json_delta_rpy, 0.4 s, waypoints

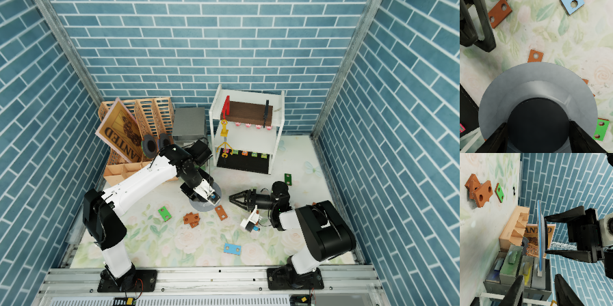R 249 -80 155, 13 99 -5, -17 7 98, 33. L 265 31 176, 0 -27 -96, -71 68 -19, 62. Camera -128 -60 894, 64 -1 -77, -1 -100 1

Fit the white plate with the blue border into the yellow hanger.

{"right": {"position": {"x": 10.2, "y": 35.5, "z": 2.3}, "rotation": {"roll": -0.4, "pitch": -0.4, "yaw": -1.3}, "grip": 0.37}, "left": {"grip": 0.61}}
